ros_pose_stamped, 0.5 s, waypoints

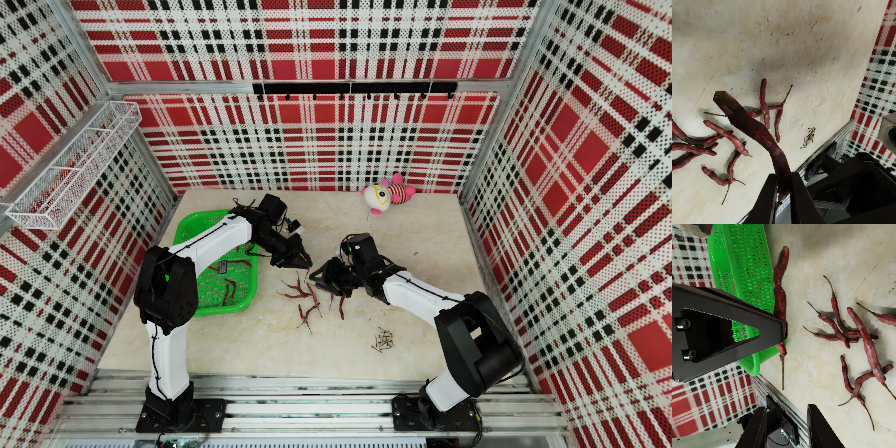R 297 -17 138, 22 82 -53, -13 -52 -85, 27. L 356 14 126, -12 -69 -72, 0 -72 69, 9. Camera -127 -70 878, 64 0 -77, 0 -100 0
right_pose: {position: {x: 0.2970, y: -0.0174, z: 0.1378}, orientation: {x: -0.868, y: 0.111, z: -0.063, w: 0.479}}
right_gripper: {position: 0.0266}
left_pose: {position: {x: 0.3558, y: 0.0140, z: 0.1258}, orientation: {x: 0.926, y: -0.022, z: -0.055, w: 0.373}}
left_gripper: {position: 0.0085}

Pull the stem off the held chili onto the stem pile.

right_pose: {position: {x: 0.3119, y: 0.0127, z: 0.1207}, orientation: {x: -0.875, y: 0.106, z: -0.035, w: 0.471}}
right_gripper: {position: 0.0262}
left_pose: {position: {x: 0.3550, y: 0.0144, z: 0.1245}, orientation: {x: 0.926, y: -0.022, z: -0.057, w: 0.373}}
left_gripper: {position: 0.0051}
